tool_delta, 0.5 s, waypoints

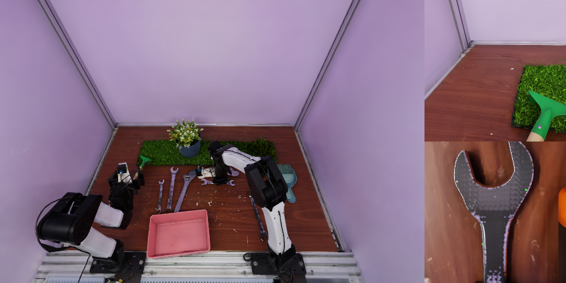R 21 872 480, -12 99 0, 5 1 100, 14. L -396 772 479, -28 14 95, 96 12 26, 93. Camera 886, -1 76 65, 100 1 0

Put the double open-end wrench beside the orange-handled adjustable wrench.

R498496495501501499486 L500500500500500500500
